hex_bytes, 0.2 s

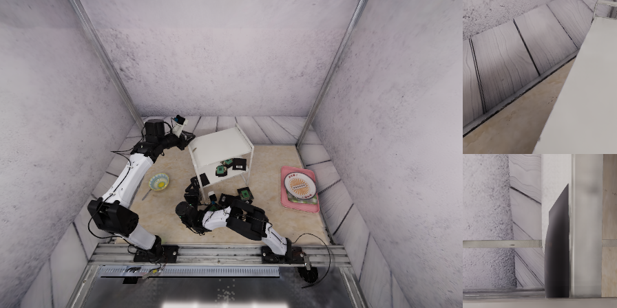R -190 719 413, 1 4 100, 0 100 -4, 50. L -201 521 581, 64 35 68, 73 0 -69, 12. Camera 893, 0 75 66, 100 0 0

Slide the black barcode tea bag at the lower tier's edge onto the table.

7FC80C8008008008006CA800800800800800800DC8
